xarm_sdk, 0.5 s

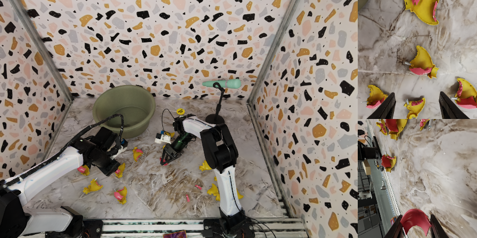R 265 -39 68, -49 61 -63, 51 -38 -77, 36. L 232 198 101, 26 -3 -96, -64 -75 -15, 58. Camera -161 -72 876, 65 -4 -76, -2 -100 3
right.set_servo_cartesian([265.1, -39.1, 67.9, -129.2, -7.1, 44.4])
right.set_gripper_position(330)
left.set_servo_cartesian([232.5, 197.9, 101.1, -171.1, -12.4, -42.6])
left.set_gripper_position(531)

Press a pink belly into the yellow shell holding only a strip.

right.set_servo_cartesian([252.3, -12.0, 77.9, -120.4, -4.3, 40.4])
right.set_gripper_position(0)
left.set_servo_cartesian([225.0, 40.2, 132.1, -166.4, -35.8, -70.8])
left.set_gripper_position(533)
